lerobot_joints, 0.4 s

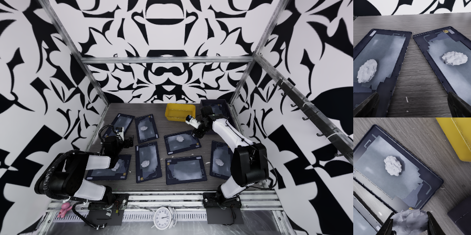R joints 12 96 75 -48 -16 -39, 362 -184 118, 25 33 -91, 80 -60 0, 43. L joints -2 90 19 45 0 1, 374 295 52, 88 -3 -47, -4 -100 -2, 94. Camera -49 -55 801, 62 -1 -78, -1 -100 1
{"right_j1.pos": 11.6, "right_j2.pos": 96.3, "right_j3.pos": 74.7, "right_j4.pos": -48.4, "right_j5.pos": -16.0, "right_j6.pos": -39.2, "right_grip.pos": 45, "left_j1.pos": -2.0, "left_j2.pos": 90.1, "left_j3.pos": 19.1, "left_j4.pos": 45.0, "left_j5.pos": 0.2, "left_j6.pos": 1.4, "left_grip.pos": 100}

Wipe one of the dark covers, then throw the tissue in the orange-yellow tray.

{"right_j1.pos": 9.7, "right_j2.pos": 107.4, "right_j3.pos": 86.6, "right_j4.pos": -41.6, "right_j5.pos": -21.7, "right_j6.pos": -36.1, "right_grip.pos": 0, "left_j1.pos": -2.0, "left_j2.pos": 90.1, "left_j3.pos": 19.1, "left_j4.pos": 45.0, "left_j5.pos": 0.2, "left_j6.pos": 1.4, "left_grip.pos": 100}
